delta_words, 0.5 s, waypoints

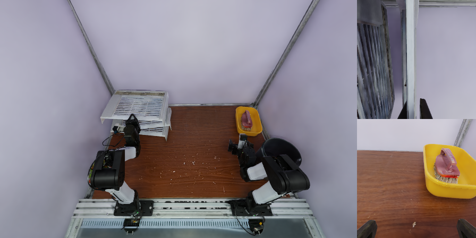R 365 802 465, 13 27 95, 99 -9 -11, 93. L -299 676 575, -24 -1 97, -1 -100 -1, 11. Camera 891, -2 78 63, 100 2 0

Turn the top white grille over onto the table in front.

R right 0 L up 25 near 2 tipaway 6 close 11
